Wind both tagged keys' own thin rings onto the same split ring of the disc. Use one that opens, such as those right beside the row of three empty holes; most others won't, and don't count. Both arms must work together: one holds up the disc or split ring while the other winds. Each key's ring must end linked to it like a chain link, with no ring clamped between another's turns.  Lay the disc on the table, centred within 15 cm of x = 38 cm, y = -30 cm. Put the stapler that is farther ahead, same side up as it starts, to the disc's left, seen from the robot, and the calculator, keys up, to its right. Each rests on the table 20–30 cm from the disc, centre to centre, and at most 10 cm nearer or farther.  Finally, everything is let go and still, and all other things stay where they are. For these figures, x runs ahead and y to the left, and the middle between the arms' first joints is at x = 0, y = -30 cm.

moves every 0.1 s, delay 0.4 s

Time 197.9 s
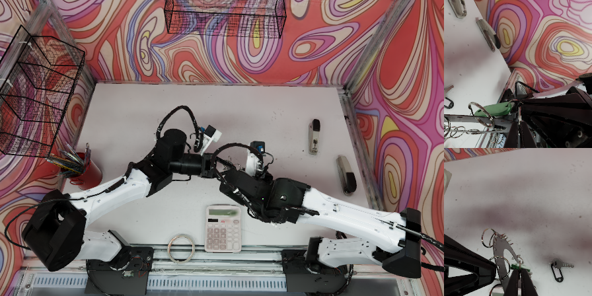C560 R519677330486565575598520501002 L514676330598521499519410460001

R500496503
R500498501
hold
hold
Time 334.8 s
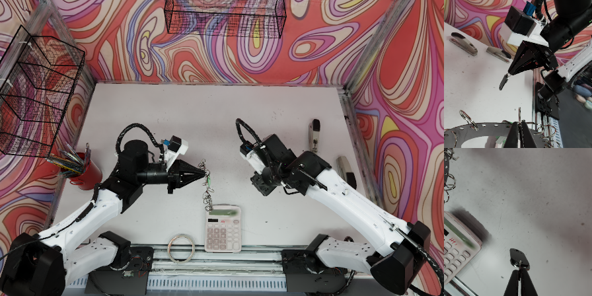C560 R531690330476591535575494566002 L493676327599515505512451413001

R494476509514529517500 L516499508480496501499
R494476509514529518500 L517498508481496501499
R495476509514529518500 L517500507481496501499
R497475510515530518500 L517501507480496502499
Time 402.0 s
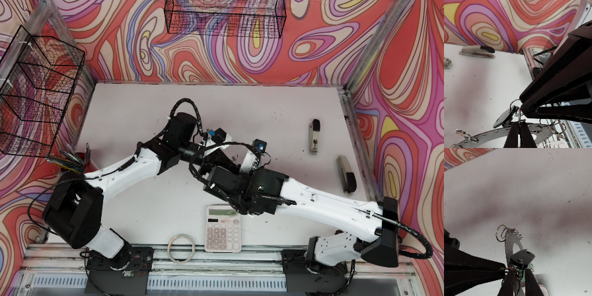C560 R518677331501570572594524475008 L515678332594525476482474405001

R499499500500500500495
R499499500500500500495
hold
hold
hold
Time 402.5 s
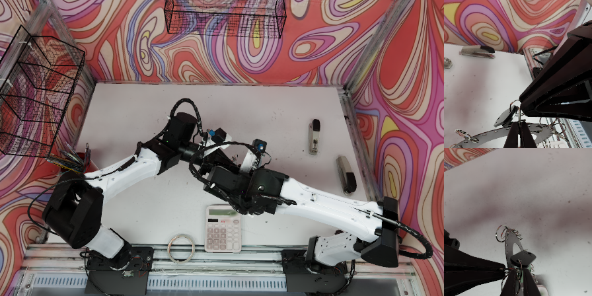C560 R518677331501570572594524475003 L515678332594525476482474405001

R499500500500500500506
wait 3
R500499500497496499500 L500500500502497499499
R501498499494491499500 L500500500505494498499
R501497499491487499500 L500499501507491496499
R501494498491485500500 L500497502510488496499
R501490498491484501500 L500493504511487495499
R501489499492483501500 L500492505512486495499
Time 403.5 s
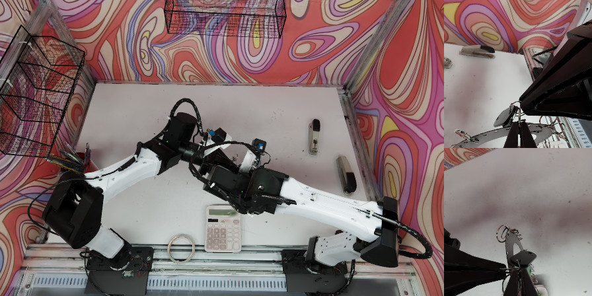C560 R518677331500572570595522477002 L515679332594525476483474405001

R500490499488487502500 L500492507517492496499
R500492498484492502500 L499493508522498496499
R499493497480495503500 L499494509526503497499
R498498496478496502500 L498497508528505498499
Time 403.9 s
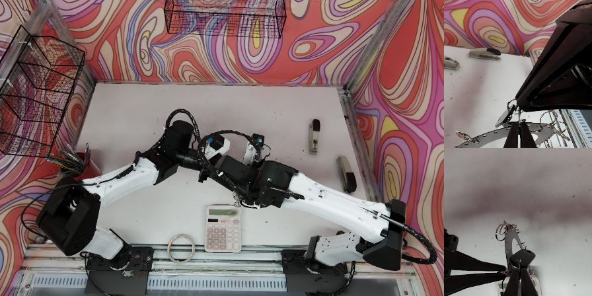C560 R518677331492579561597519487002 L515679331596523486490481402001

R498501495477497503500 L499497507529507498499
R498502494476497503500 L499498507529509498499
R498503492477497503500 L499498506529510497499
R497503491478497504500 L499498505529511497499
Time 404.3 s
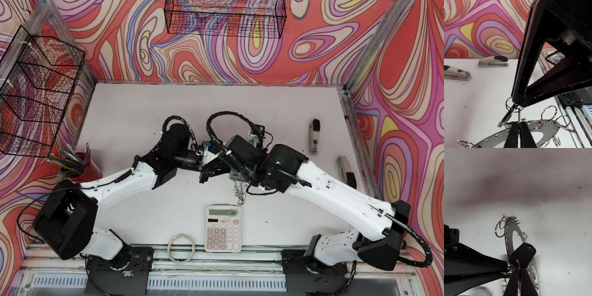C560 R519674331488588545597520488002 L515677332597521488488501401001

R497502490481497504500 L499497504530510496499
R496501491484497504500 L500497504530509496499
R496501491486498504500 L500496505530509496499
R496501492487498505500 L500495506530509497499
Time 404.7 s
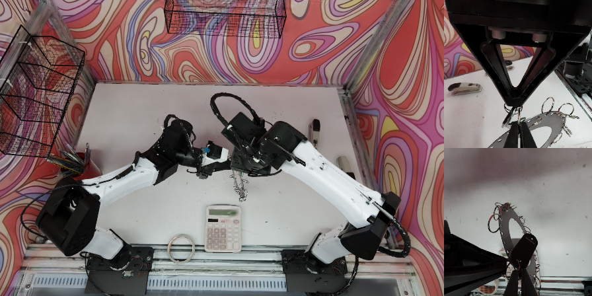C560 R519674332486595528597519484002 L516677333597521485480523405001

R496501493488500506500 L500494506529510497499
R496501493489501507500 L499494506529510497499
R495501493491501506500 L499494505529510497499
R495502492492500505500 L499493504530510496499
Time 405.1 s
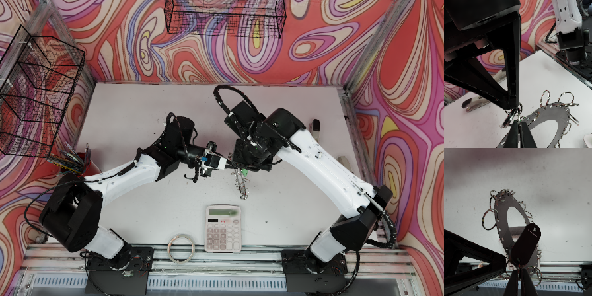C560 R519674332484598514596519481002 L516677333596521480472548417001

R494502493493500504500 L499492503531509495499
R495503494494500503500 L499492502531509494499
R495503495494500503500 L499490502531509493499
R496503495495500503500 L500489502531509493499
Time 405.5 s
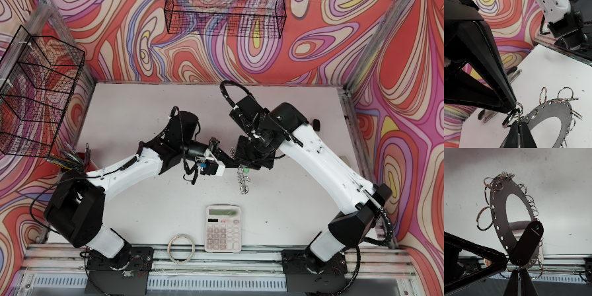C560 R520674332479597507595522476002 L517676333594525476465569437001

R496503496496500503500 L500489502524507494499
R496502497497500502500 L501489503517505495499
R497502498 L501489503511503496499
R498502499 L501489503508502496499
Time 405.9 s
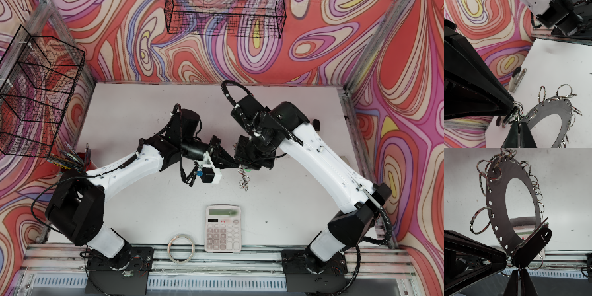C560 R519674331477597504594523475002 L517676333593527475464584459001

R498502500 L501489504507502496499
R498502500 L501489504506501496499
R498502500 L501489504505501496499
R498502500 L501490503504501497499
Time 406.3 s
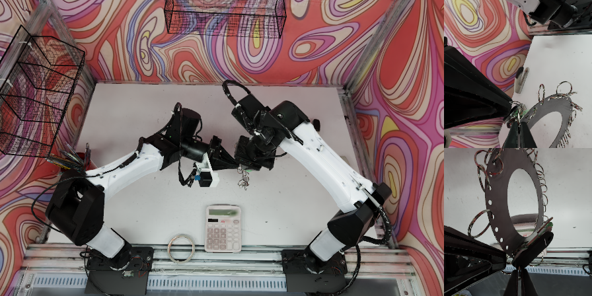C560 R519674330476597502594524475002 L516676333592528474464588469001

R499502500 L501490503503501497499
R499502499 L501491502503501497499
R499502499 L502491501503501497499
R499501498 L501491500502501497499
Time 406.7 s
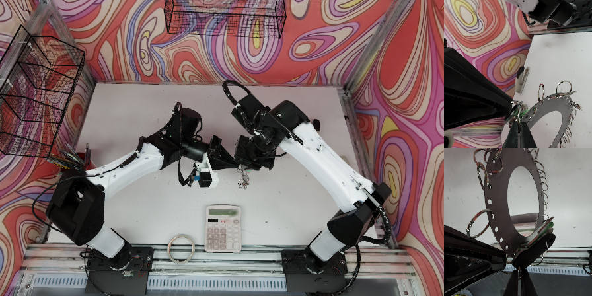C560 R519674331476597502594524474002 L516676333592528474465589471001

R500501498 L502491500502501497499
R500501498 L502491500502501497499
R500501498 L502492500502501497499
L501492500502501497499
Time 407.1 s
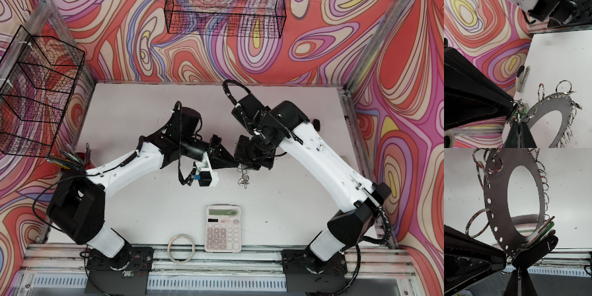C560 R519674331475597503593525474002 L516676334592528475465589472001

L501492500502501497499
L501492500502501497499
R500501498 L501492500502501497499
R500501498 L501493499502501498499
R500502498 L501494500
R500502498 L501494500
R500502498 L501495500
R500503499 L501495500
R499503499 L501496500
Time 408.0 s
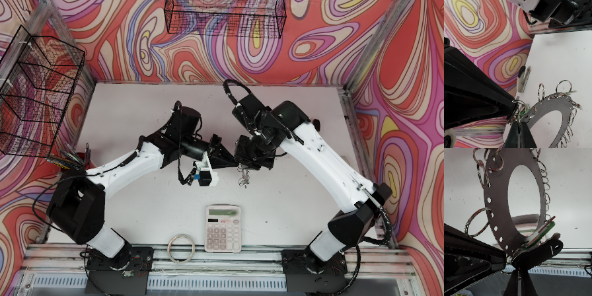C560 R519674331475597503593525474002 L516675334593528474465589472001

R499504499 L500496500
R499504499 L500497500
R500504498 L500497500
R500504498 L500497499
R500504498 L500498500
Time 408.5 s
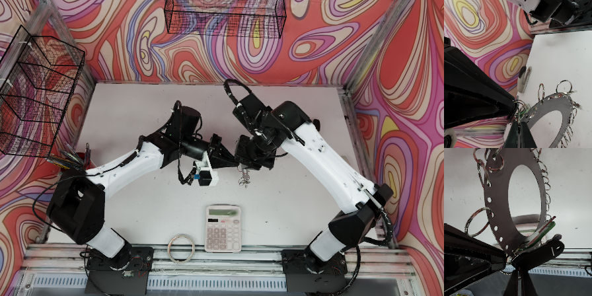C560 R519673331474597504593526474002 L516675334593527474466590472001

R500504498 L500498500
R500505498
R500505498
R500505498
R500505498
R500505498
R500505498
R500505498 L500498500502500499499
R500505498 L501496500504500498499
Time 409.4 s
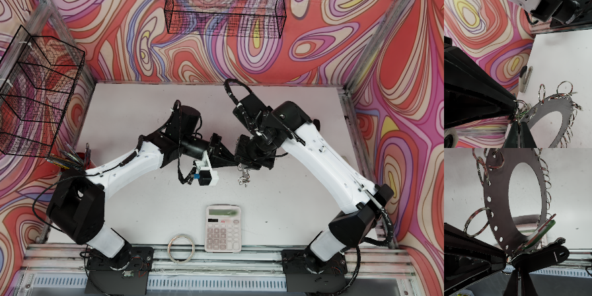C560 R519673331474596504593526474002 L517674334593527474466590473001

R500505498 L501495501505501497499
R500505498 L501494502507501496499
R500505498498500498500 L501493502508501495499
R500506498497500498500 L502492502509501495499
R500506498497499498500 L502492501509502495499
R499507497497499498500 L502492501510502494499
R499508496496499498500 L502492501508501495499
R499508496496499497500 L502493501507501496499
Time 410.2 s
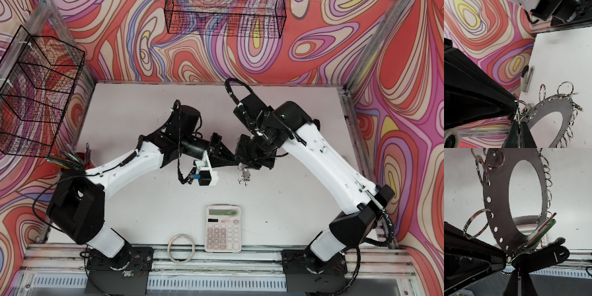C560 R519673331474596505593527474002 L517674334593527475467592476001

R499509496496499497500 L502494500506501496499
R499510495495499497500 L501495500505501497499
R499510495495499497500 L501495500504501497499
R499510495495499497500 L501495500504501497499
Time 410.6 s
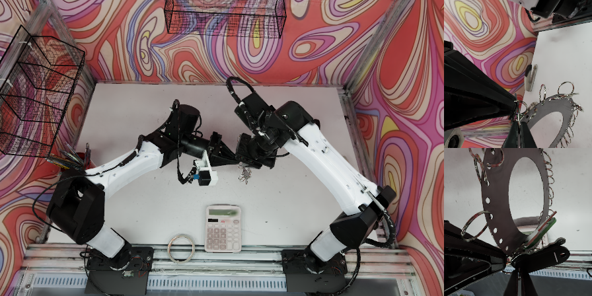C560 R519672332473596506593528474002 L517673335593526475469593481001

R499510495495499497500 L501495500504500497499
R499510495495499497500 L501495500503500497499
R499510495495499497500 L501495500503500497499
R499511495495498497500 L501496500503500498499
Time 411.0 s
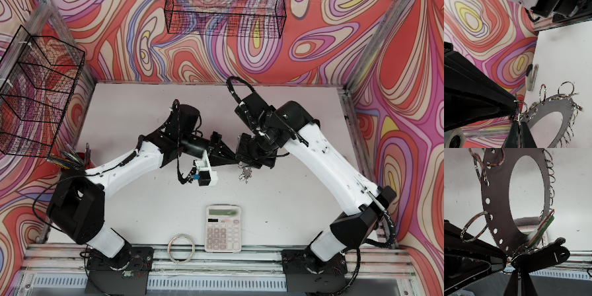C560 R519672332473596507592528474002 L517673335594525475470594482001

R498511495495498496500 L501497500
R498512494495498496500 L501497500
R498512494495499496500 L501497500
R498512494495498496500 L500497500
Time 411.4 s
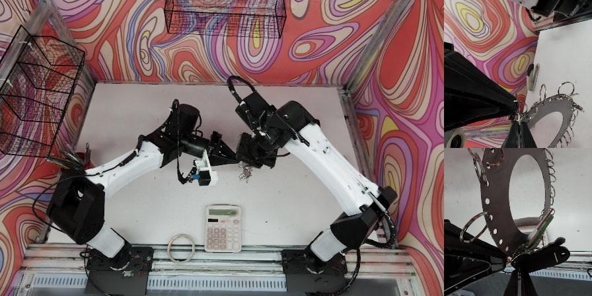C560 R519671332473596507592528474002 L517672335594525476471594483001

R498512494495498496500 L500497500
R498512494495498496500 L501497500
R498512494495498496500 L501497500
R498512494494498497500 L500497500
R498512494494498497500 L500497500
R498512494495498496500 L500497500
R499505497497499498500 L501497500
R500499500500500500500 L501497500
R501498500502499499514 L500499500501499498499
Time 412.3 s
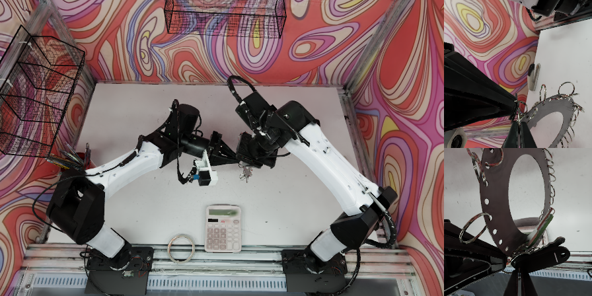C560 R519671332472596507592528474002 L517672335594524476471594484001

R501498500503498497509 L500501500500497497499
R501499500506496494500 L499505500498495496499
R502498501509495491500 L499514500494492498499
R504496502514497490500 L500515502490491500499
R506493503518499491500 L502515504487491503499
